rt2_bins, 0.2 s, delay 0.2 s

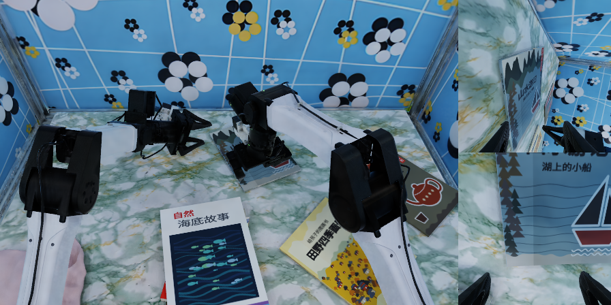R 458 -64 57, 18 1 -98, 41 -91 6, 93. L 573 71 71, 37 -84 -39, 19 -35 92, 58. Camera -101 12 716, 68 -1 -73, -1 -100 0

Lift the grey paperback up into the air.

0 128 128 128 128 128 128 0 128 128 128 128 128 128 93
